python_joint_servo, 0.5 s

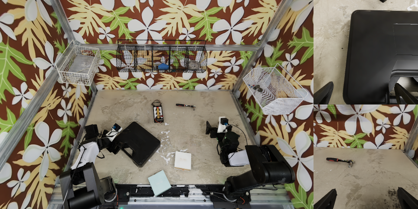R joints 1 87 10 68 0 -2, 359 -291 117, 99 3 -16, 3 -100 3, 95. L joints 20 71 32 -26 36 52, 269 298 69, 52 -43 -74, -65 -76 -1, 95. Camera -117 67 883, 63 0 -78, 0 -100 0
right.servo_j([0.017, 1.512, 0.173, 1.193, -0.001, -0.030])
right.gripper.move(0.095)
left.servo_j([0.356, 1.234, 0.561, -0.450, 0.626, 0.904])
left.gripper.move(0.095)

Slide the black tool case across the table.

left.servo_j([0.351, 1.250, 0.534, -0.426, 0.603, 0.898])
